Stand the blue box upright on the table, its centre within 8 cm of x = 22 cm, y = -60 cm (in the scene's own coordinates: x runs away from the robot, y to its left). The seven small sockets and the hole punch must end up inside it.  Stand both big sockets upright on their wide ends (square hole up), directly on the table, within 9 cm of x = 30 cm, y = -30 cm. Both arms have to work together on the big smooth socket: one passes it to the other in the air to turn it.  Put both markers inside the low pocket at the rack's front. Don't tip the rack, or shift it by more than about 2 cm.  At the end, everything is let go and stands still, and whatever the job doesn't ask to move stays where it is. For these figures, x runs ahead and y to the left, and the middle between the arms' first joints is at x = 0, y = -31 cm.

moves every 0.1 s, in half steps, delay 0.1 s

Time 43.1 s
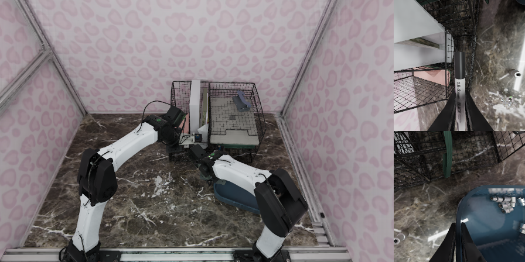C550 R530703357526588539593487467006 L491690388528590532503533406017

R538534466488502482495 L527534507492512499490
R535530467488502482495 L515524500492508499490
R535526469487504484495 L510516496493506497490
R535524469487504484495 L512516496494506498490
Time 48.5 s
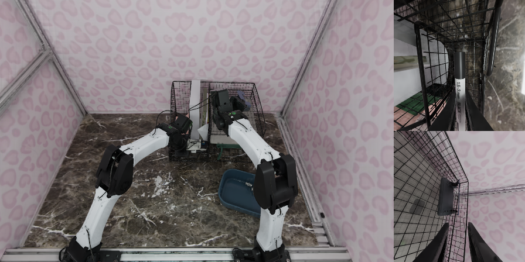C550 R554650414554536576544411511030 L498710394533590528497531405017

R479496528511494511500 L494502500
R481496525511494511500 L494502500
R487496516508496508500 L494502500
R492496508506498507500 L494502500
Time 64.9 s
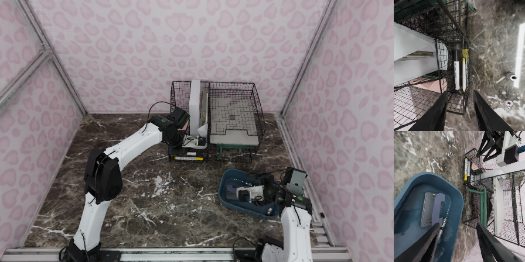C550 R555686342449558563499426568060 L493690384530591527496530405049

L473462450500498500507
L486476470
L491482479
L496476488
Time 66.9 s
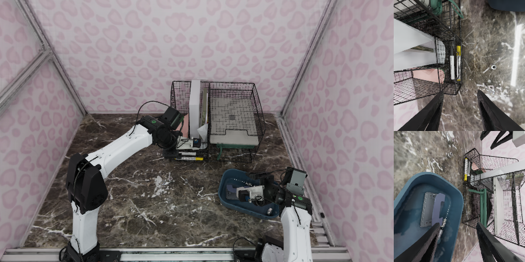C550 R555686342449558563499426568060 L489683376530591528497531405060

hold
hold
hold
hold
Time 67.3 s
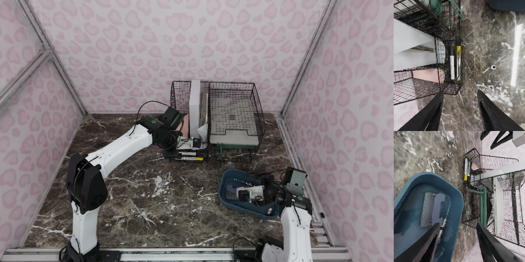C550 R555686342449558563499426568060 L489683376530591528497531405060

hold
hold
hold
hold
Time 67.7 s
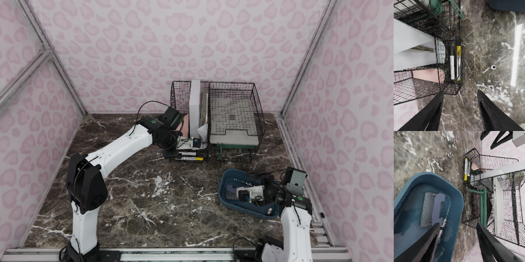C550 R555686342449558563499426568060 L489683376530591528497531405060

done
